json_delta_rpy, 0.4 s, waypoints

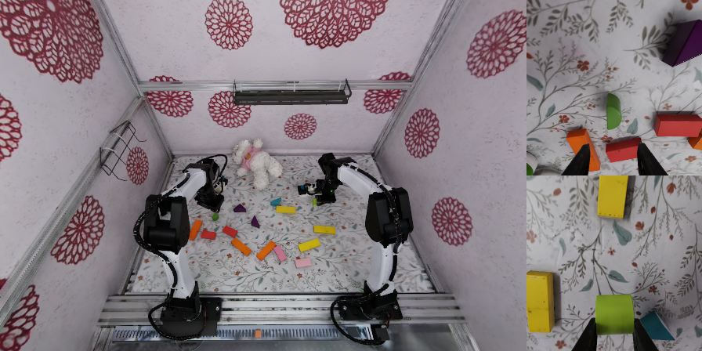R 394 -184 88, 6 16 -98, 100 0 7, 29. L 362 271 82, 0 0 -100, -45 -89 0, 43. Camera -128 52 887, 64 0 -77, -1 -100 -1

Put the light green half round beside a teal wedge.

{"right": {"position": {"x": -0.7, "y": 0.1, "z": -2.5}, "rotation": {"roll": -0.2, "pitch": 0.3, "yaw": -0.1}, "grip": 0.23}, "left": {"rotation": {"roll": 0.0, "pitch": 0.4, "yaw": 0.2}, "grip": 0.45}}
